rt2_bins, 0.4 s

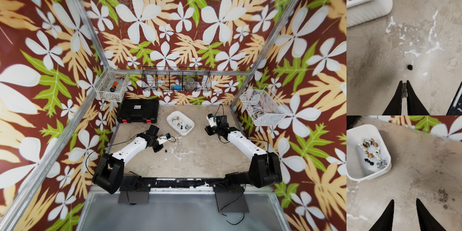R 368 -215 138, 59 21 -78, 34 -94 0, 45. L 242 144 83, 19 -41 -89, -90 -43 1, 10. Camera -116 66 895, 63 -1 -78, 0 -100 1

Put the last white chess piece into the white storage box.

0 128 128 128 128 128 128 128 127 128 127 129 128 127 254
